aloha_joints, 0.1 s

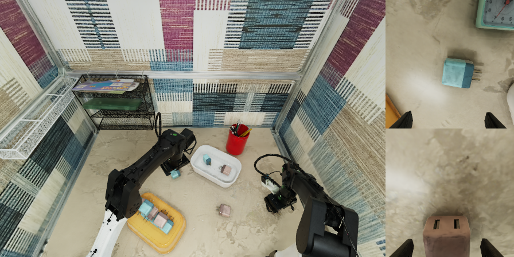R joints -21 92 55 -53 0 -43, 243 -399 29, -1 0 -100, 37 -93 0, 67. L joints -35 136 133 -84 -9 -71, 395 53 98, 11 10 -99, 58 -82 -2, 74. Camera -44 -18 840, 69 -2 -73, -2 -100 1
[-0.618, 2.374, 2.318, -1.475, -0.158, -1.234, 0.81, -0.361, 1.614, 0.959, -0.916, -0.006, -0.748, 0.73]

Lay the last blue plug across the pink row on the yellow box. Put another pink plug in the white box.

[-0.601, 2.446, 2.373, -1.450, -0.142, -1.176, 0.81, -0.361, 1.614, 0.959, -0.917, -0.006, -0.748, 0.72]
